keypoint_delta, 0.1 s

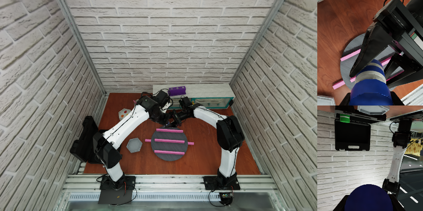R 41 692 417, -92 16 -36, 37 11 -92, 44. L 28 651 406, 31 92 23, 86 -17 -48, 44. Camera 879, 0 78 63, 100 0 0

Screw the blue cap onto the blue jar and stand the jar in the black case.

R500500500502500495498499504 L501509501493500502514497491
